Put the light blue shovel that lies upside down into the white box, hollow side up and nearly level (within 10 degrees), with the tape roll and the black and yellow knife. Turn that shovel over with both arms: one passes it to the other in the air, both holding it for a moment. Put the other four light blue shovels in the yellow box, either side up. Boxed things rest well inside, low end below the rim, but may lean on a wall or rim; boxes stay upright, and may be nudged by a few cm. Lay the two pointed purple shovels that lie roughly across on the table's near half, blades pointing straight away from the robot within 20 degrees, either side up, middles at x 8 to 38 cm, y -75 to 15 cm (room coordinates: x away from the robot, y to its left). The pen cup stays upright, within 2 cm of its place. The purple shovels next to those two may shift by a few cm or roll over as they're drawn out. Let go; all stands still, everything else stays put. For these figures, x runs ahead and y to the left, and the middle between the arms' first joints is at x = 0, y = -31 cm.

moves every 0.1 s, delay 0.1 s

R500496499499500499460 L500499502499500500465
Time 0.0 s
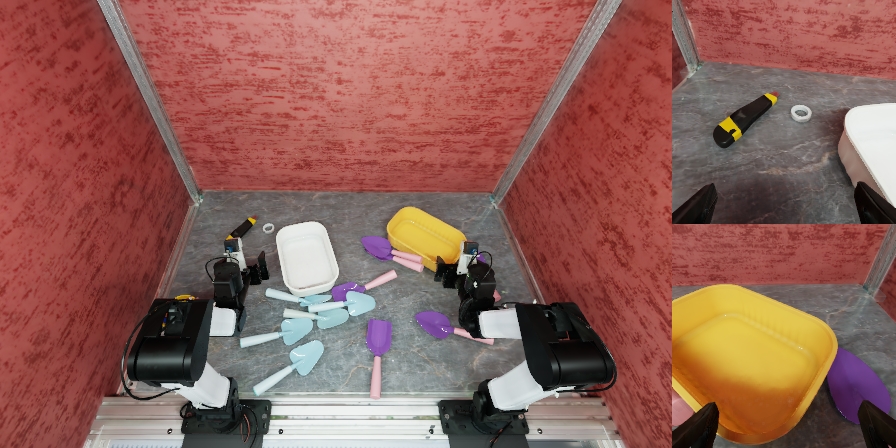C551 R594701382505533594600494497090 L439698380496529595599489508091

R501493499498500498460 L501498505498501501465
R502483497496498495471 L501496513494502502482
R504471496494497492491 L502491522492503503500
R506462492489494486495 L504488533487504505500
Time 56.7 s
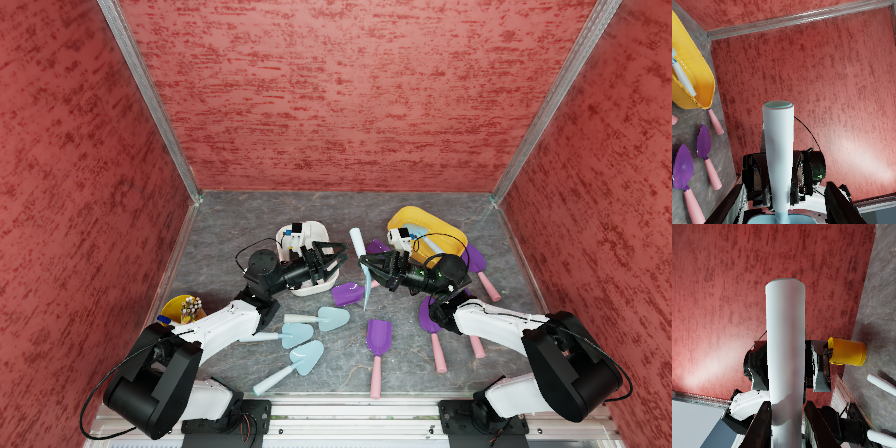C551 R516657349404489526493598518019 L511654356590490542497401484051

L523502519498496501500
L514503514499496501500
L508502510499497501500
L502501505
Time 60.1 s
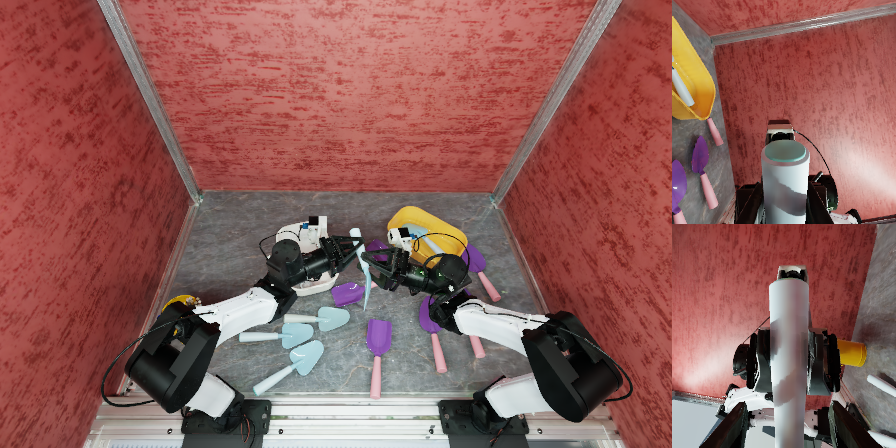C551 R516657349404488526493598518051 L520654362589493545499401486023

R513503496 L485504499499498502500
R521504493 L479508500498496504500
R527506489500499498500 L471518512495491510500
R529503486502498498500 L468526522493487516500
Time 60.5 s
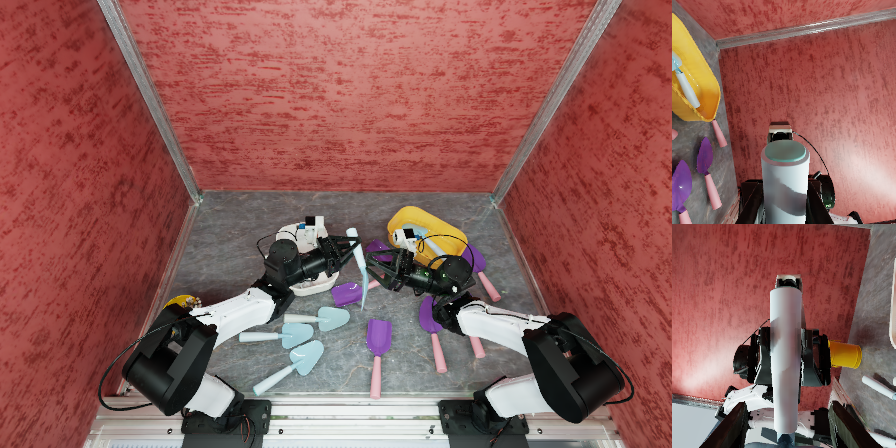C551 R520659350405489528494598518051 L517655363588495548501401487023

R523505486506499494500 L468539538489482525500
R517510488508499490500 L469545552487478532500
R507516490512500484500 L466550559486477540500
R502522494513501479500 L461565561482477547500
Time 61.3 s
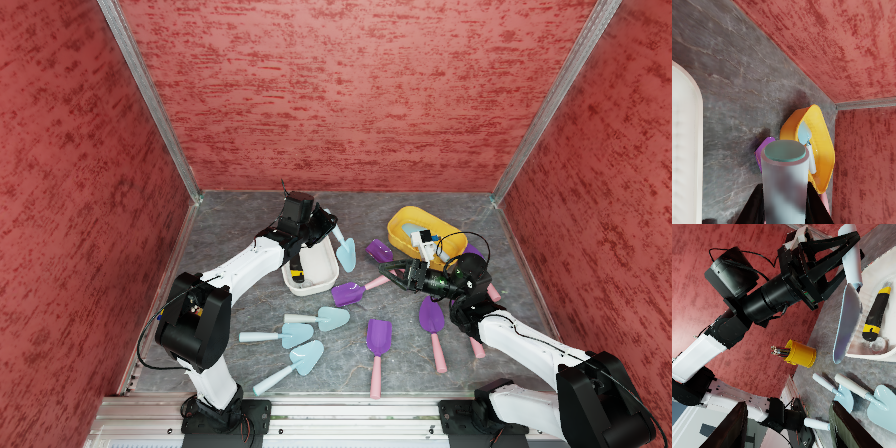C551 R528663348405505532519588543051 L500677397546557568563425520023

R499528492518495468500 L442564512474496551500
R501529489518492467500 L446555502475498544500
R503529485518488466500 L457547492480499533500
R504528482518485465500 L467540490485500523500
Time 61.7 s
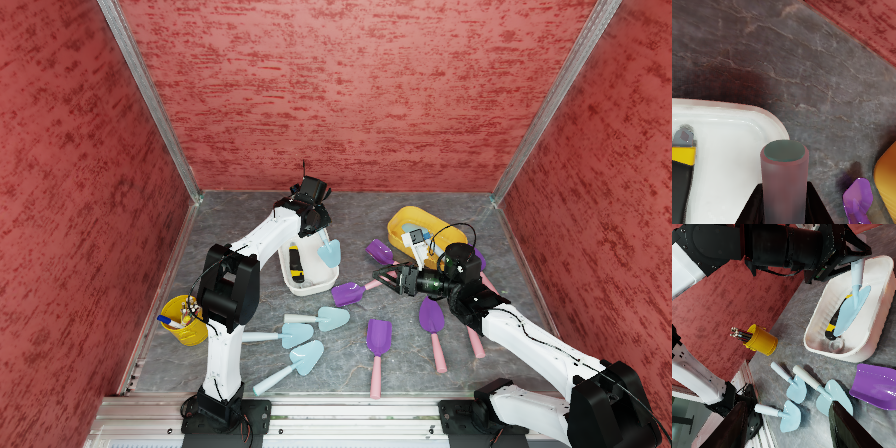C551 R527669348409526531540568561051 L488694407511583555587465535023

R505527480517482466500 L477542488489499515500
R507530478516480466500 L486542492493499509500
R509533476514477466500 L492545495495498506500
R510532473512475467500 L497548496496499504500
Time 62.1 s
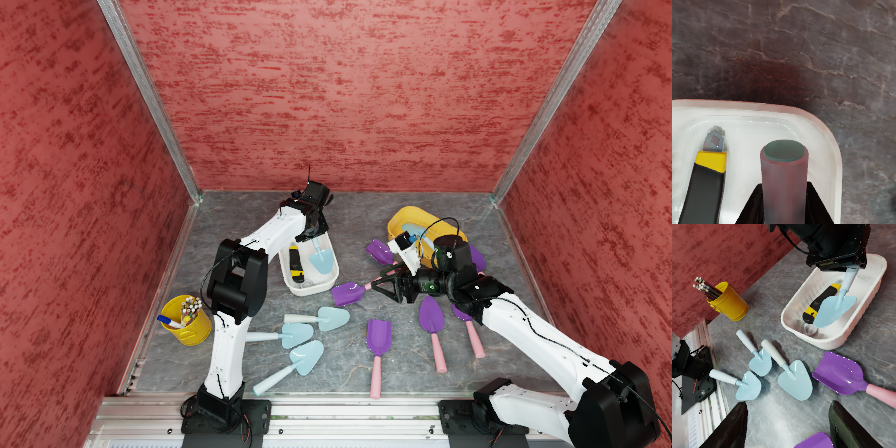C551 R528673345415547526546538580051 L484704405500588548591480536023

R511529472511472468500 L500541498498499503500
R512527470510470470500 L502534499499498502500
R514525469508468472500 L504525499
R515524468507468473500 L505522499
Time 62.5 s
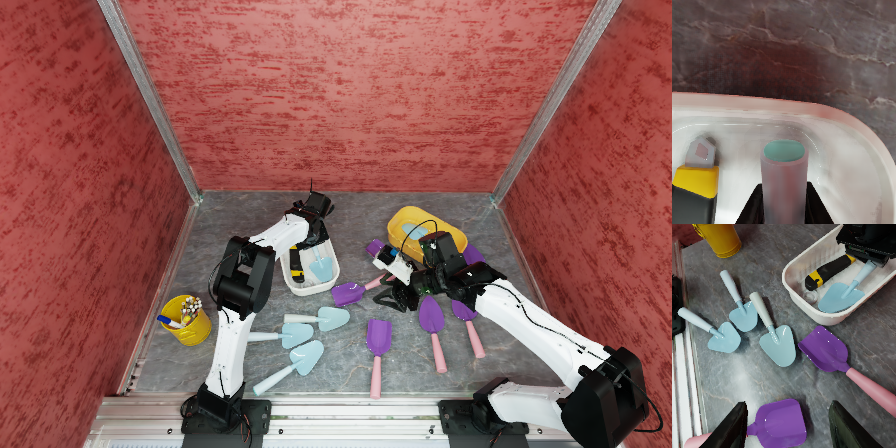C551 R529680341427567515530512595051 L484714406498589546592483536023

R515520470504470477500 L503522498
R515517471502473480500 L501522496498498501500
R513513475500480485500 L499520495497498501500
R511510478498485489500 L498517494497497501500
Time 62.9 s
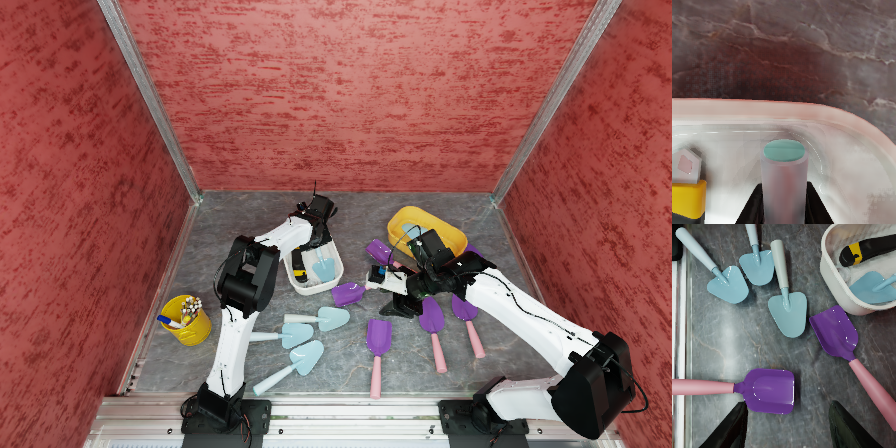C551 R532685336440580504504498600051 L486717407498588547592483535023

R508506481496490493500 L498517494497497501500
R506504485495494495500 L498516494497497501500
R504502487495497497500 L498516494497497501500
R503501488494499498500 L498516494497497501500
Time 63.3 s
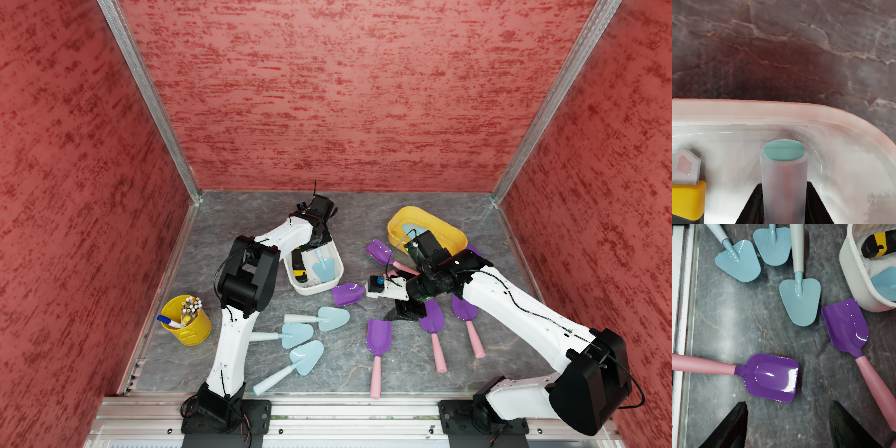C551 R534687334445584501494496600051 L486717407498588547592483535023

R502500488494499498500 L498516494497497501500
R502500488494499499500 L498515494497498501500
R501500489495499499500 L499513493497499501500
R501501492496500500500 L499510493
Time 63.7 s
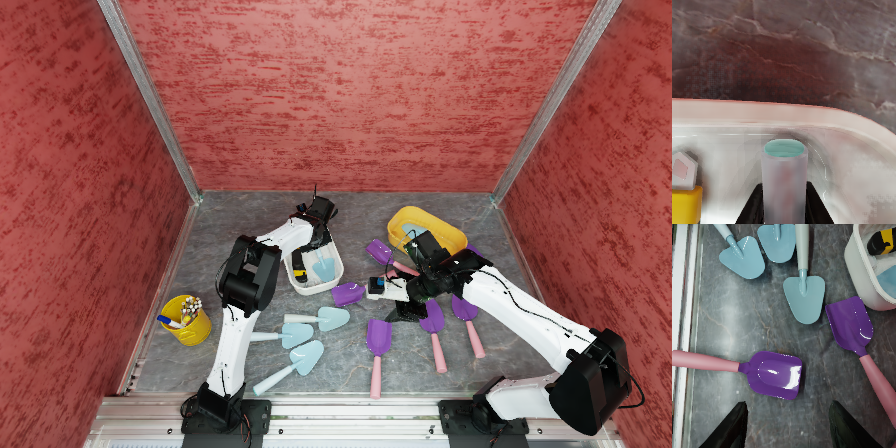C551 R534687333446584499493497600051 L486719407497588547591483537023

R500500494497500500500 L499507493
R499499497 L499507493497500500500
R499499498 L499507493497500500500
R498498499 L499507493497500500500
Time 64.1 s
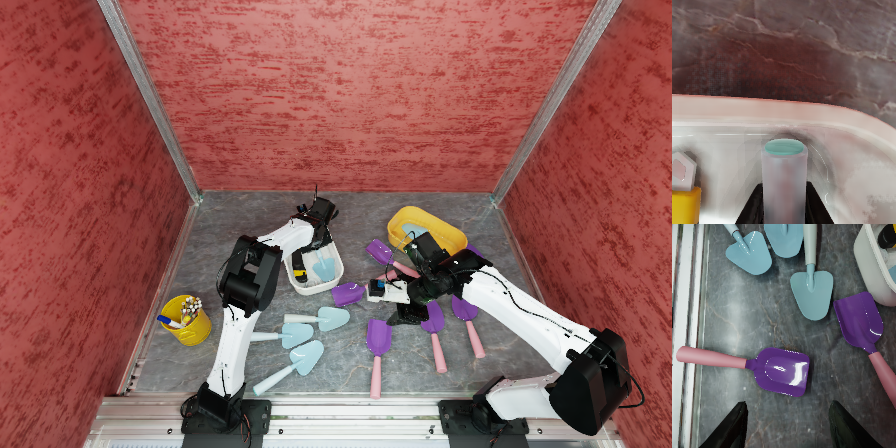C551 R535687331448585496493500600051 L486719407496588548591484538023

R498499500 L499507493496501500500
R499499501 L499507493496501499500
L499507493496501499500
L499507493496501499500
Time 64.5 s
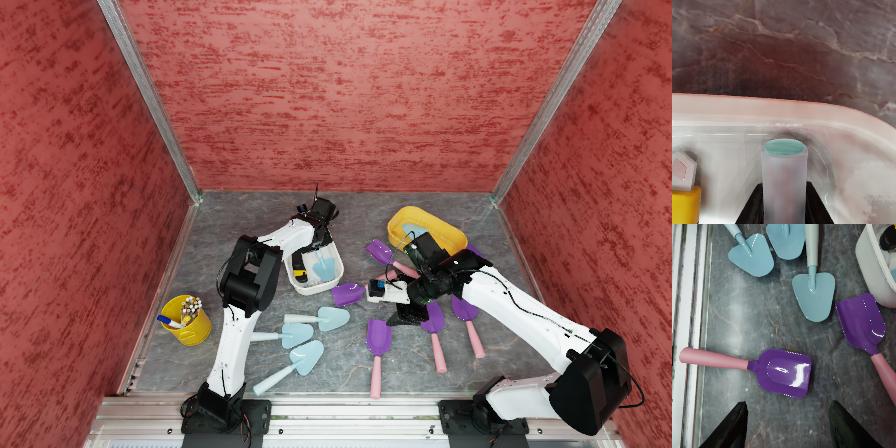C551 R535687331447585496493501600051 L486719407495587548591484538023

R499499501500500500488 L499504496498500500514
R500499501500500500488 L500501500500500500514
R500500501500500500493 L499501499499500500509
L495503497
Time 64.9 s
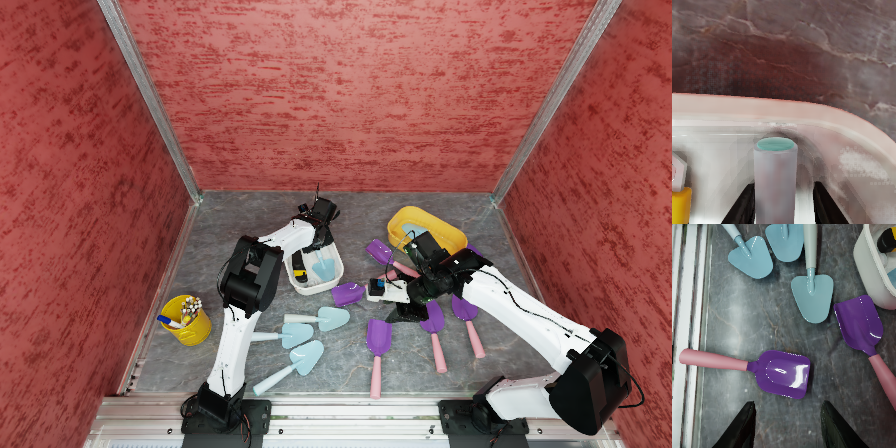C551 R534686331447584496493500600040 L487719408497587549591482538036

R497503501 L495499496
R493504501 L495496494
R481506502 L496485491
R470508505 L496473488
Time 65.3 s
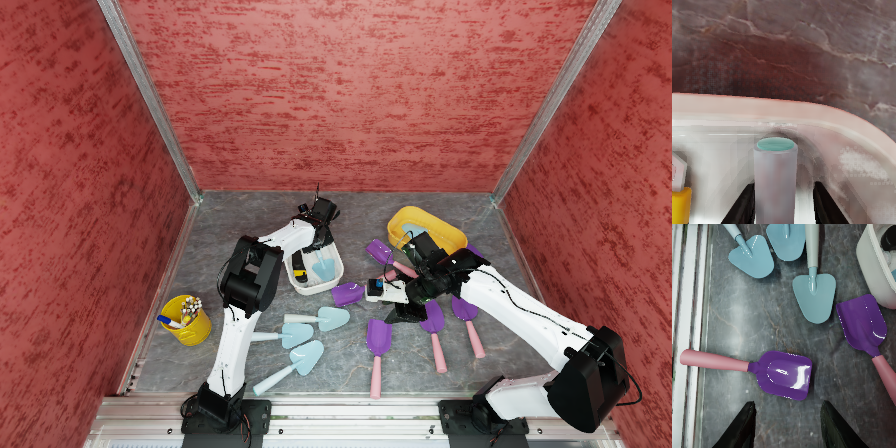C551 R533687330447585495493502600040 L487719408497587550591482538036

R456510509502500500500 L493454485
R447512513503501500500 L490434484
R441511514504501499500 L479417488501502501500
R439509514505502500500 L469405495504503500500
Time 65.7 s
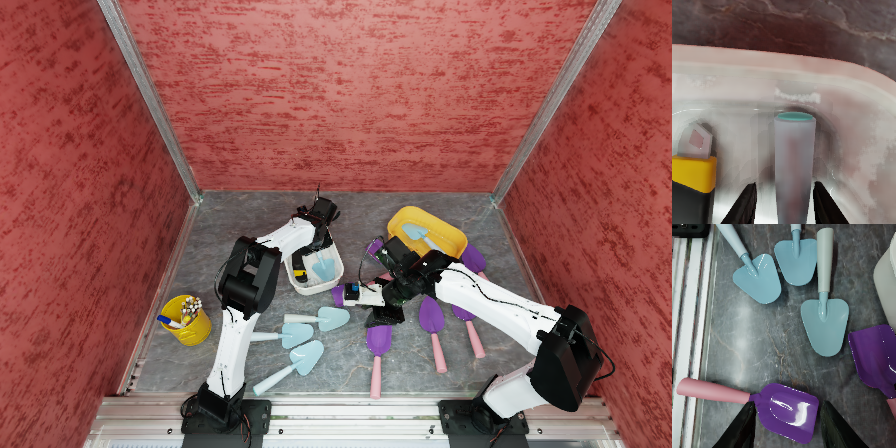C551 R519692329448585490488505599040 L485716403494590543591487539036

R437505514505503500500 L450411493504505501500
R437503512505504501500 L430425489503506503500
R437502510505504501500 L416443482501508505500
R438503507504504500500 L413457475500510506500
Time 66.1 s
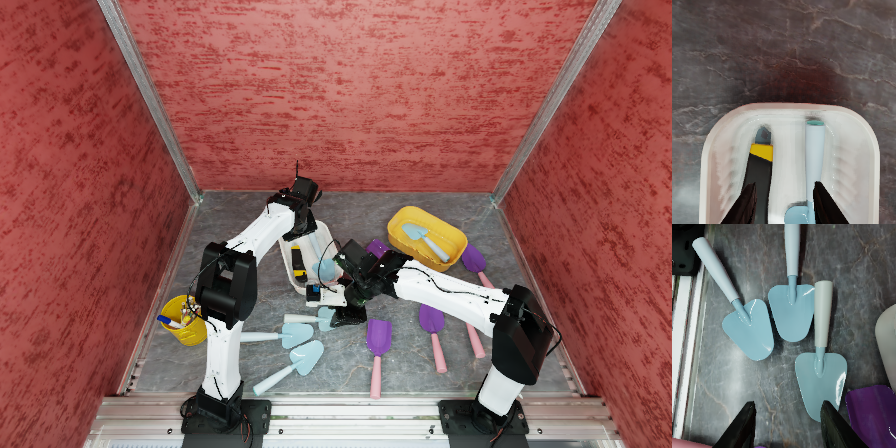C551 R498694330448585489486504599040 L471696401494589545591487538036

R439507505504504500500 L417462471500512506500
R440511503503503500500 L420461471501514506500
R445519501503503500500 L424456471503515506500
R448524500503503500500 L427453470504515506500
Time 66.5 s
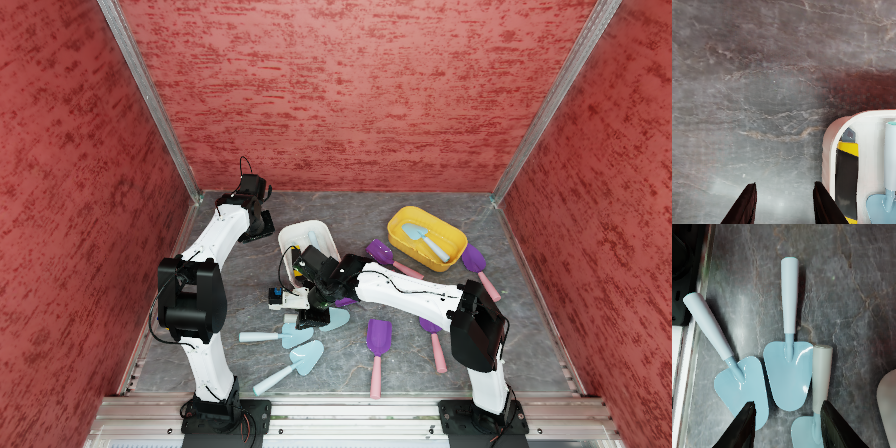C551 R477696329447584490485503599040 L443690393491591541593493535036

R458527500503504500500 L439455471504515506500
R464525502503504500500 L449459473504515506500
R476519505504504501500 L468467478504513505500
R482513508504503502500 L480471483503512504500
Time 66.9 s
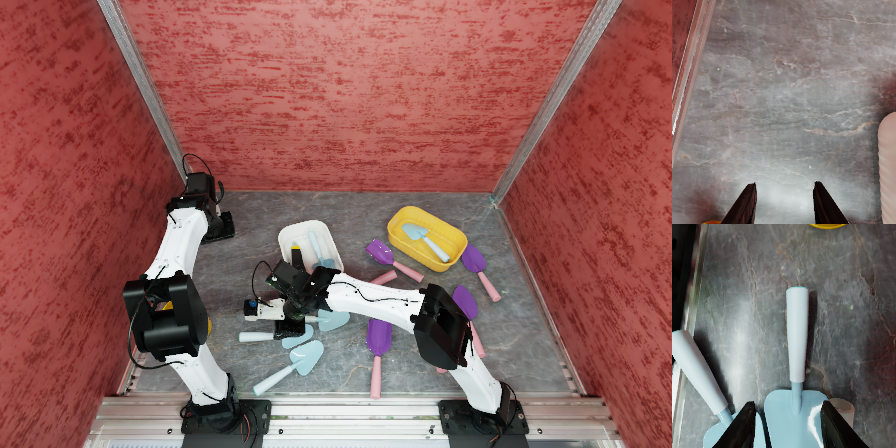C551 R465705326449585489485505599040 L421682385490590542596497529036

R490506508505503502500 L491475488504509503500
R493503508505502501500 L497476492504507502500
R494502508504502501500 L498475494505505502500
R495502507504502501500 L498475495506504501500
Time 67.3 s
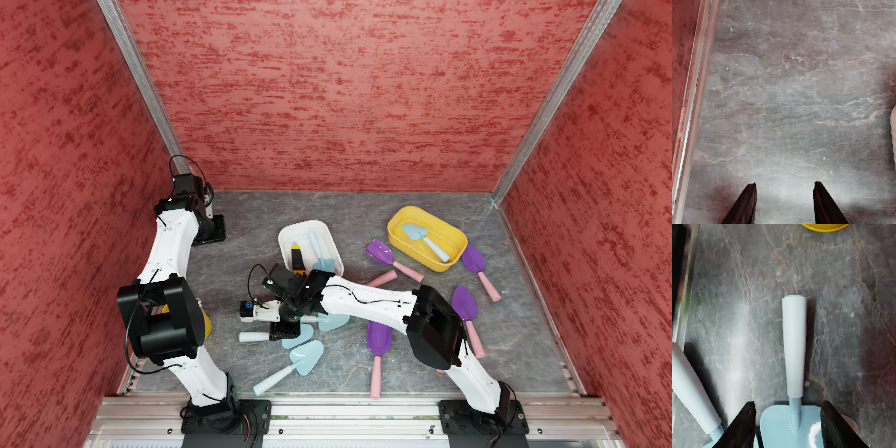C551 R462707326448585490487504599040 L418682383492591541597499523036

R496503507504502500500 L497475496506503501500
R496503506504502500500 L497474496506502501500
R497503505503501500500 L497477497506502502500
R497502504 L499482499504501501500
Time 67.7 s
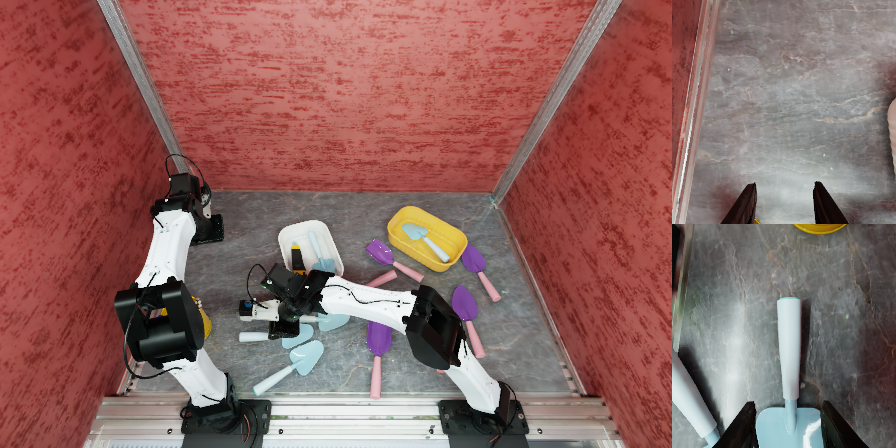C551 R462707327448585492488502599040 L418679381492590543598498521036

R498500503 L500490501
R499499502 L499497502
hold
L499502501
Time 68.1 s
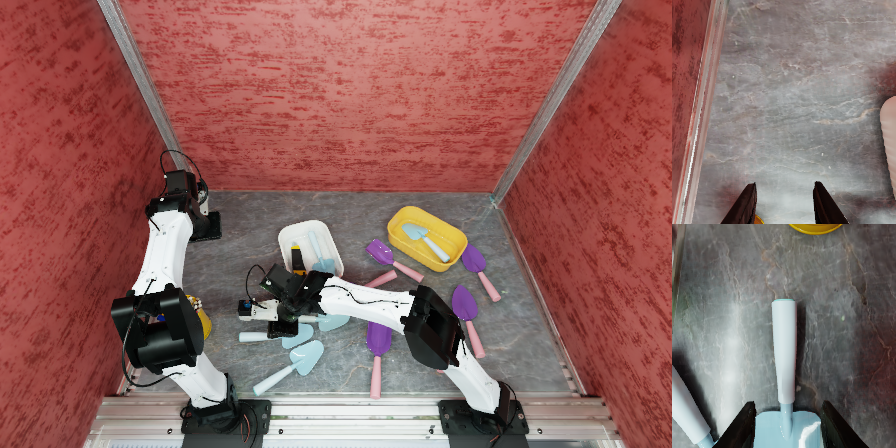C551 R461708328447585493488501599040 L418675381492588546598498520036

L500501502
L500501502
L500502501
L500503501
L500504501
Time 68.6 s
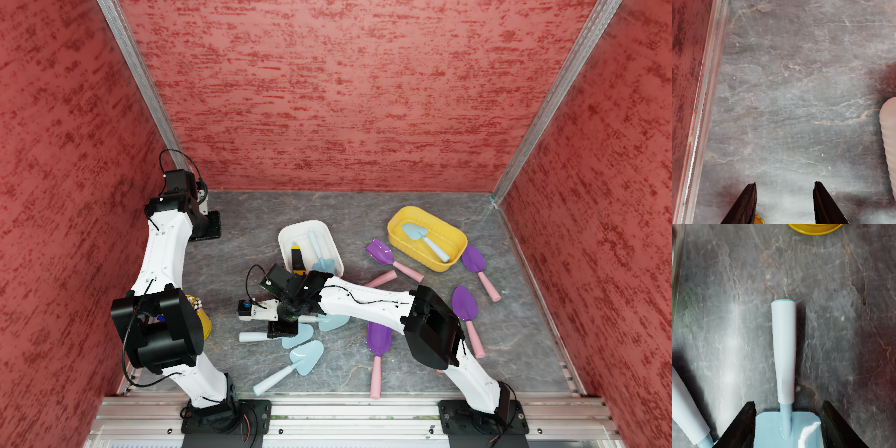C551 R461708328447585493488500599040 L418674381492588546598498520036

L500504501
L500504500
L500503500
L500503500
L500503500
L500502500
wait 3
R498503498
R496506498
R490514498500499501500
R484523497
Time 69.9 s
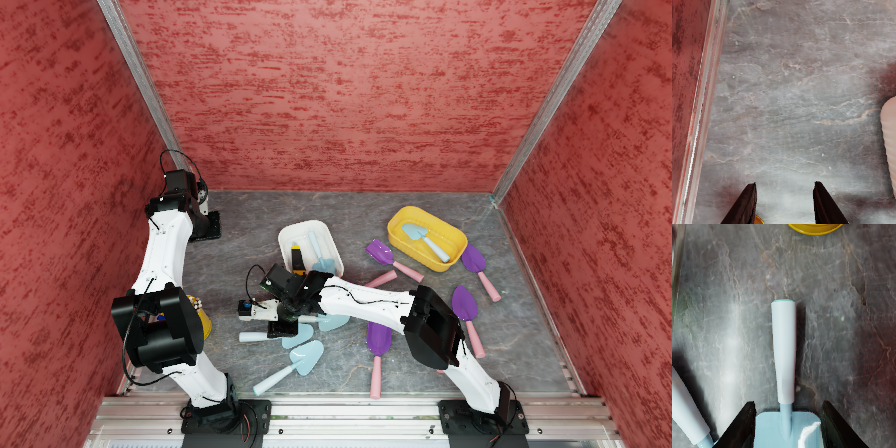C551 R461708328447585493488500599040 L418675382492589546598498520036

R479530496
R477531495
R478523496
R481516498
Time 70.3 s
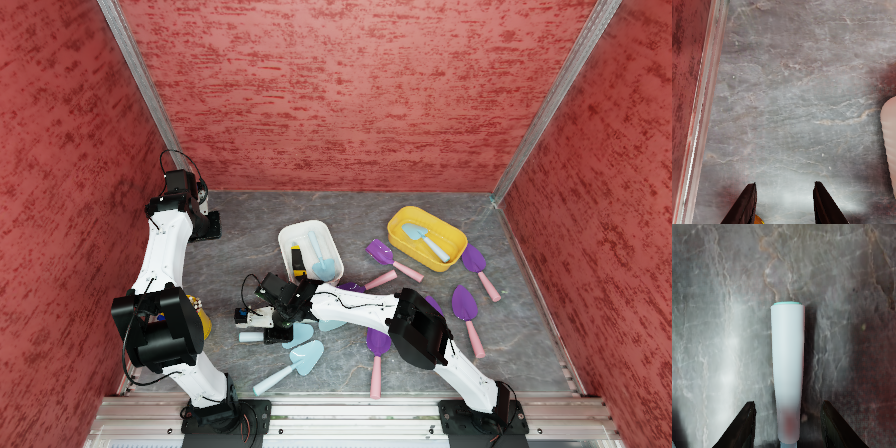C551 R457718326449585492486501599040 L418675382492589546598498520036

R485508500
R488505501
R491503501
R493502501
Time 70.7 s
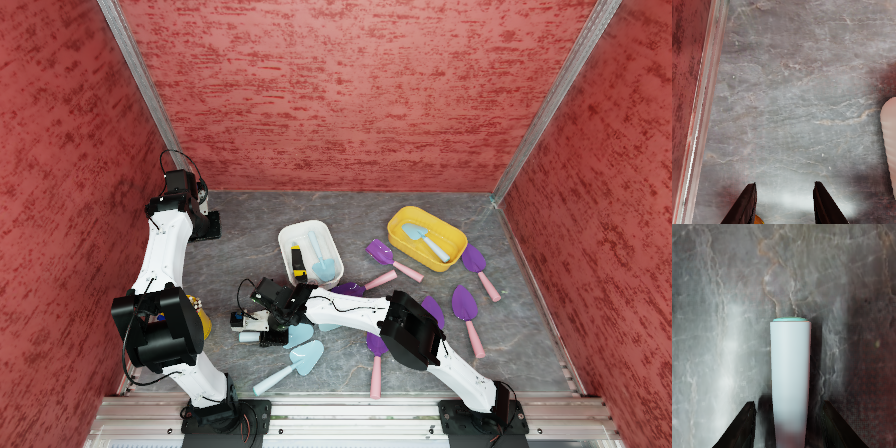C551 R454720326447585492486501599040 L418675382492589546598498520036

R495502500
R495503500
R496503500
R496503500
R496503500
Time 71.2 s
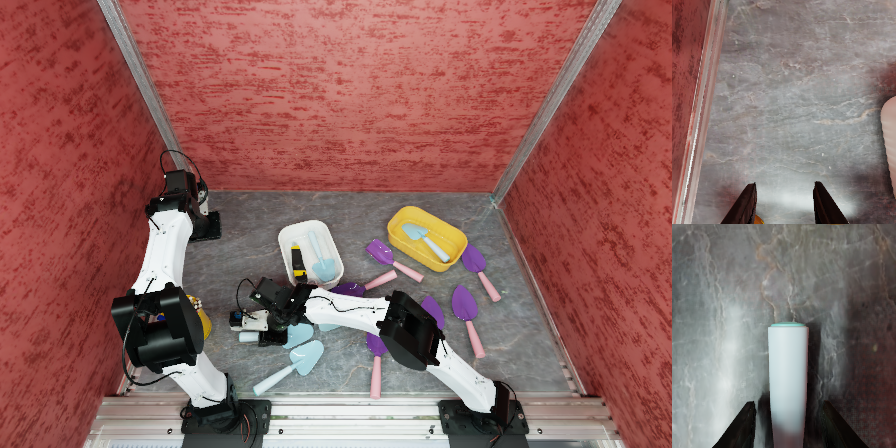C551 R453721326447584492486501599040 L418675381492589546598498520036

R497502500
hold
hold
hold
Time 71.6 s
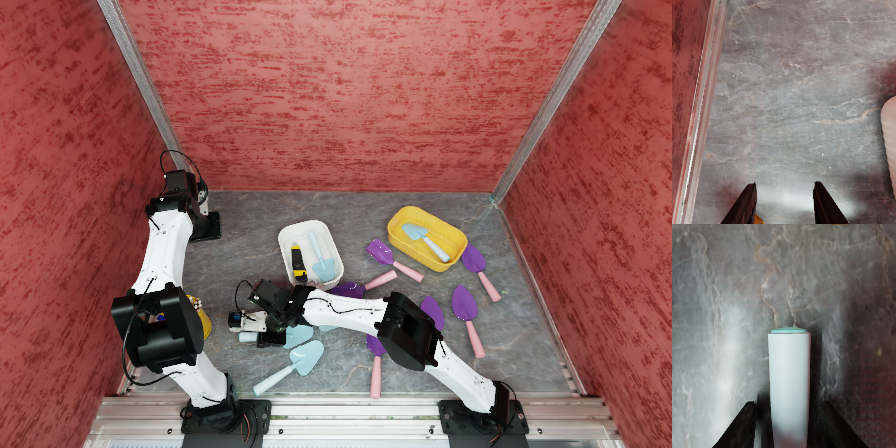C551 R452721326447584493487500599040 L418675381492589546598498520036

hold
hold
R500499500500500500460
R500500500500500500460
R500500500500500500479
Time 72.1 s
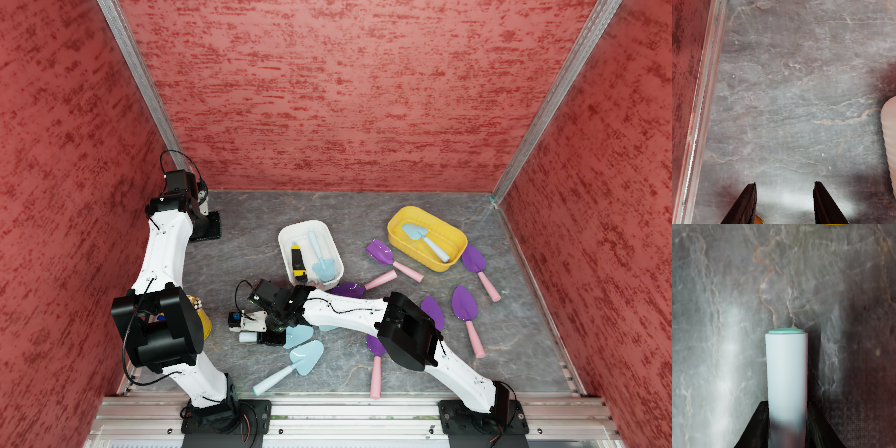C551 R452721326447584493487500599022 L418675381492589546598498520036

R501500500500500500479
R501500500500500500479
R500497499500502500490
R500495499500505500490
R500486497500508500490
R500478495500510500490
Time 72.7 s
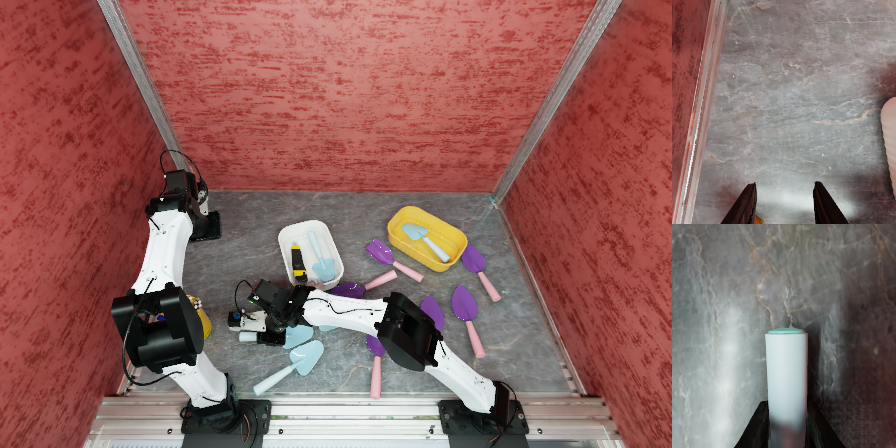C551 R452721326447585494490500599022 L418675381492589546598498520036

R501462496500512501490
R503446497501512501490
R510431508501511502490
R517421519502510504490
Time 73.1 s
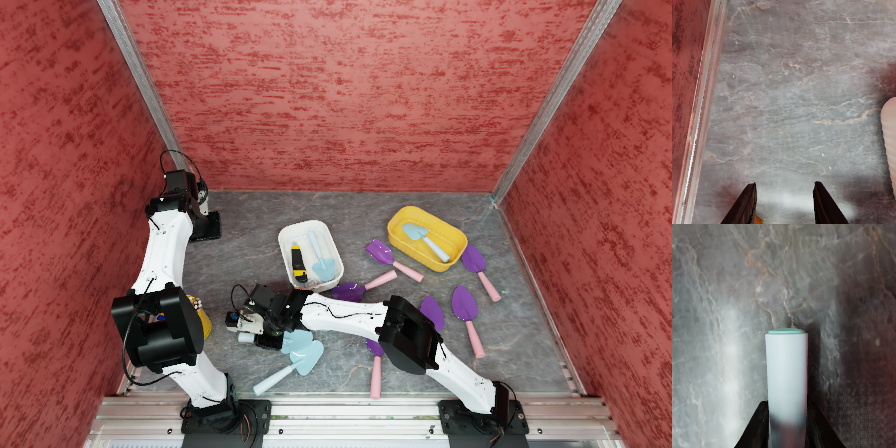C551 R452718325449586499499501600022 L418675381492589546598498520036

R533426534502511503490
R547437546501513501490
R560453559500515500490
R568466563500516499490
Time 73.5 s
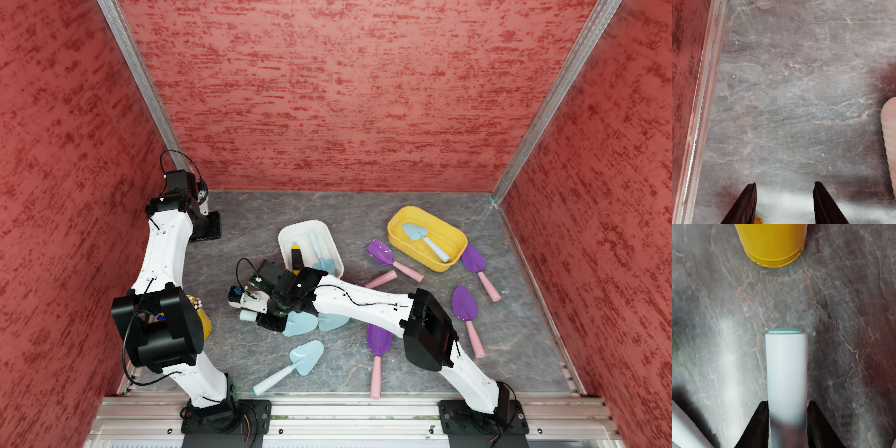C551 R458699334445584506509499600022 L418675381492589546598498520036

R573476559500515498490
R571480554500513499490
R570480551501512500490
R569480549501511501490
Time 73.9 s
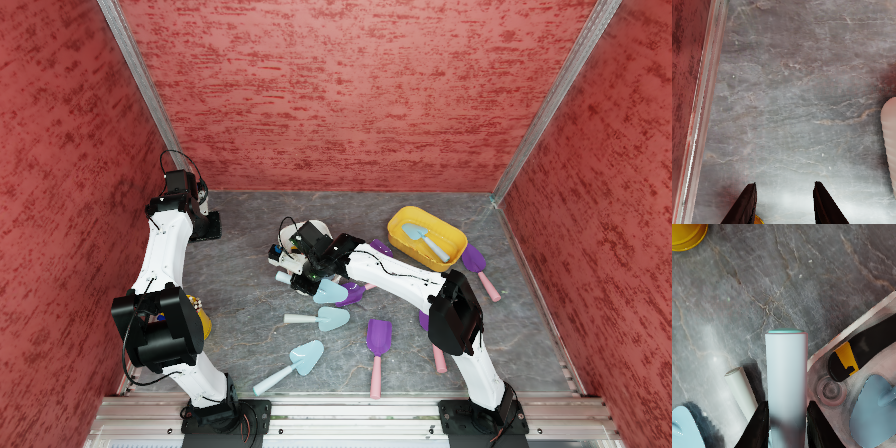C551 R479695357450585516529499596022 L418675381492589546598498520036

R569481547501511502490
R569482546501511503490
R570485543501510503490
R569486542502510503490
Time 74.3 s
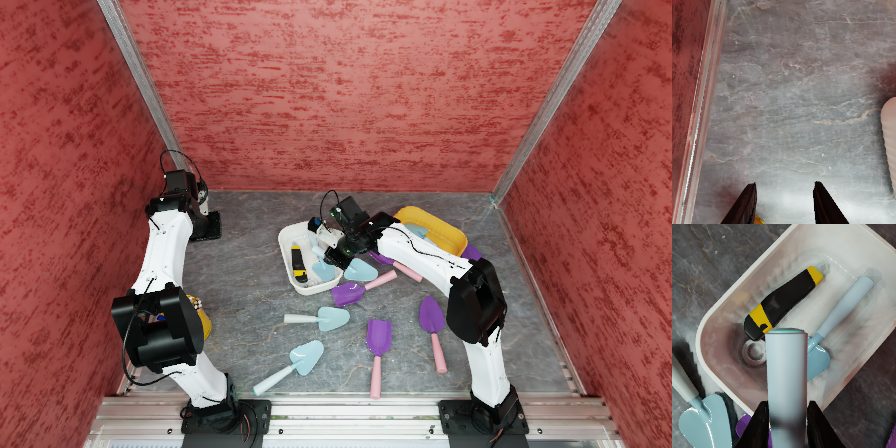C551 R502693376454585524545499589022 L418675381492589546598498520036

R569488540502510503490
R569489540503510503490
R570491538503510503490
R570494537503510503490
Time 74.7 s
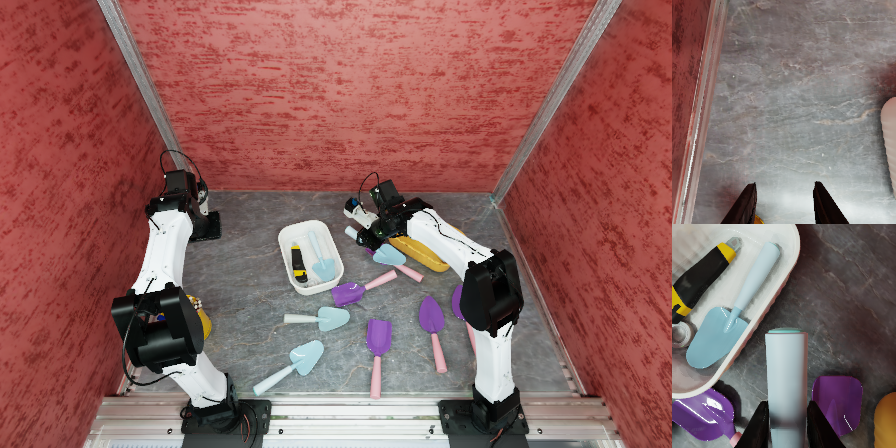C551 R525694393458585532559499580022 L418675381492589546598498520036

R570501535503510502490
R569507534502510502490
R566517532502509502490
R563526531501509502490
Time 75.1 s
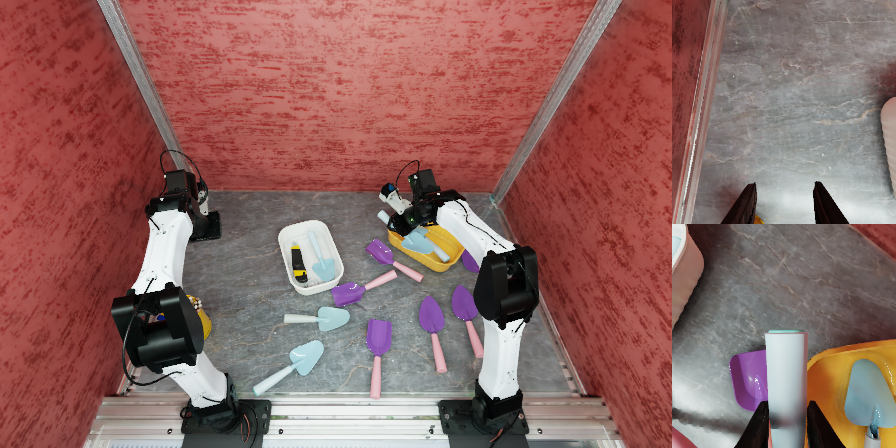C551 R550694406463584541572497570022 L418675381492589546598498520036

R551533526501507502490
R540537520501505502490
R523539511
R513541506
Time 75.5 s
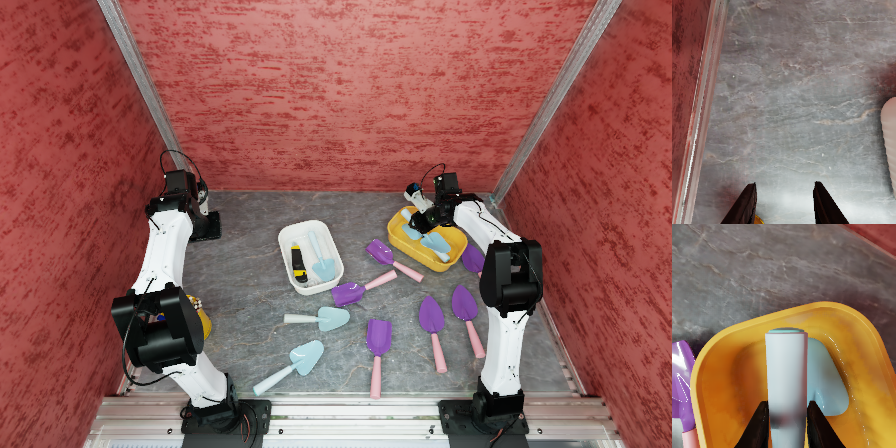C551 R568704415469584545579497561022 L418675381492589546598498520036

R503535502
R500528501502498502490
R501517501502498502490
R501510501
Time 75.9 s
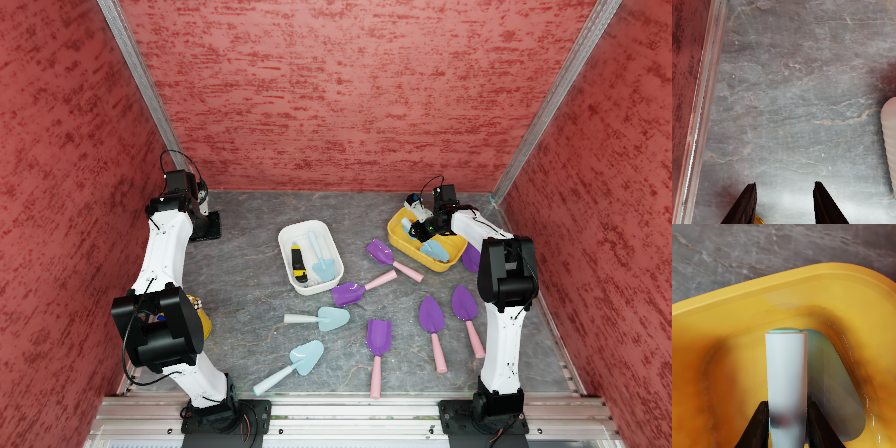C551 R569715416468584545579497561022 L418675381492589546598498520036

R501510497
R501511495
R501511493498498501490
R502511493497498501490
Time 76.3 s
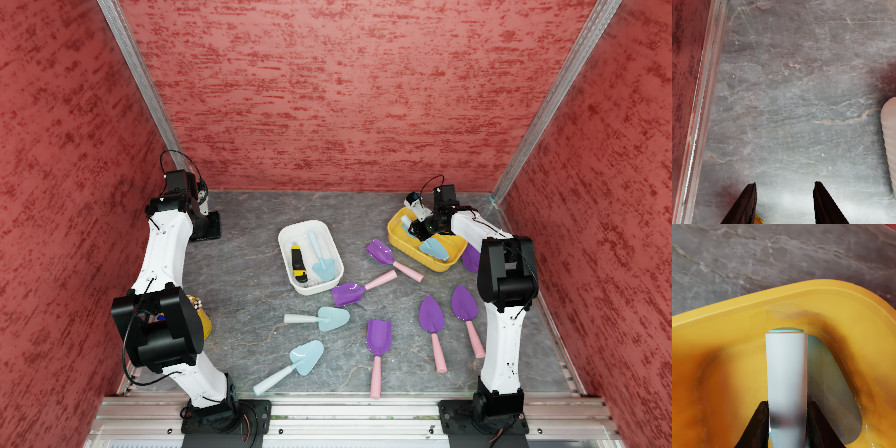C551 R569714418468582548579496561022 L418675381492589546598498520036

R502512492497499501490
R502512492497499501490
R502511492497499501490
R502510492496499501490
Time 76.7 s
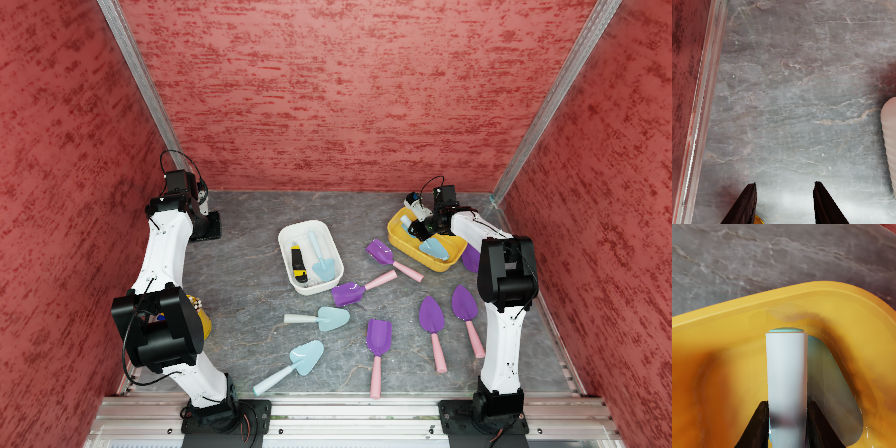C551 R569714418467581548579495561022 L418675381492589546598498520036

R502510492496499500490
R502510492496499500490
R502510492496500500490
R502509492496500500490
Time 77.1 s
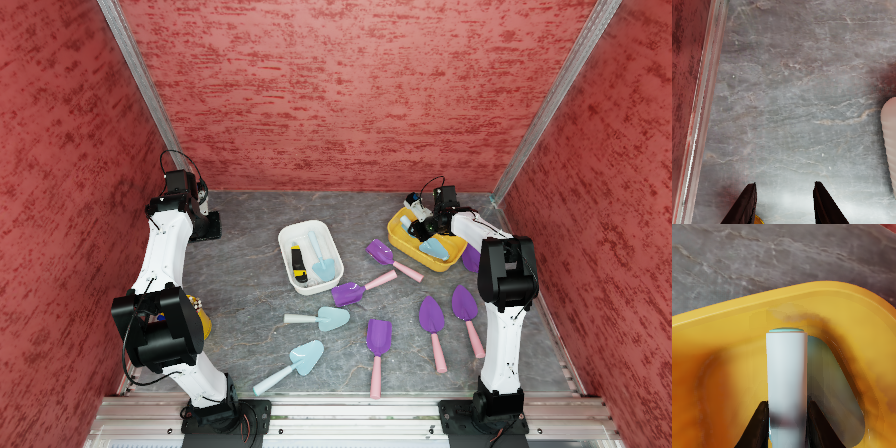C551 R569715418466581548578496562022 L418675381492589546598498520036

R503509492496501500490
R503509492496501500490
R503509492496501500490
R503508492495501500490
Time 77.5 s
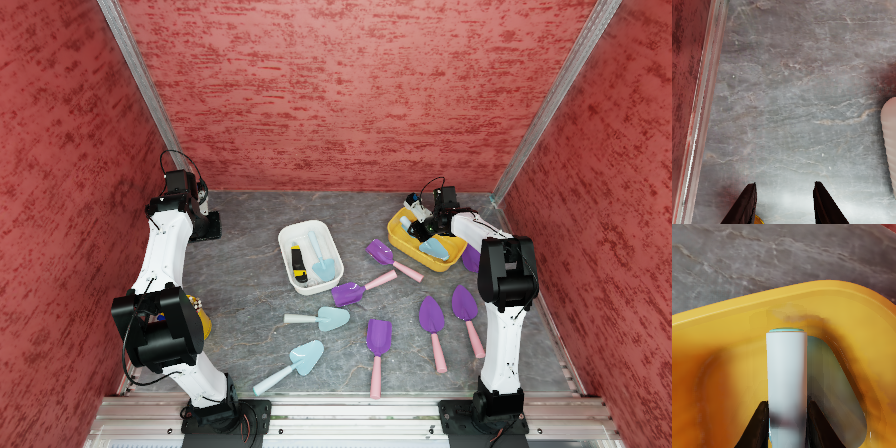C551 R569715418466581548578496562022 L418675381492589546598498520036

R503508492495501499490
R503508493495501499490
R502502497498501499514
R501497502500502499514
R501497502500502499512
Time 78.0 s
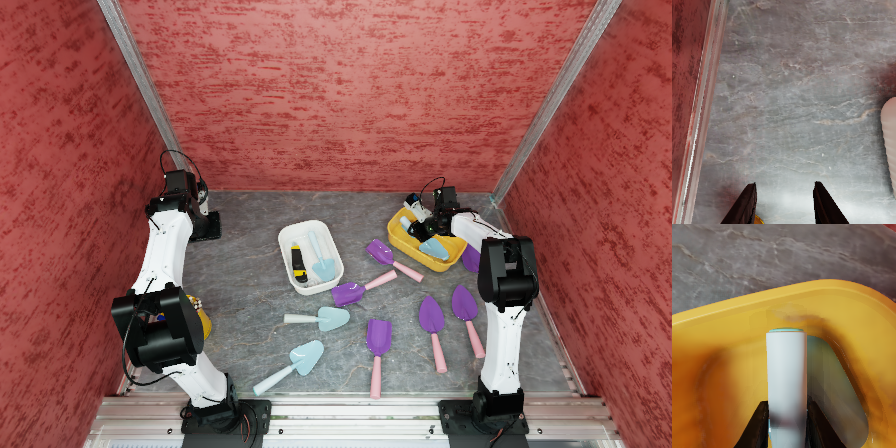C551 R568715418465581548578496563028 L418675381492589546598498520036

R502497503
R503494501
R504490499
R506480496
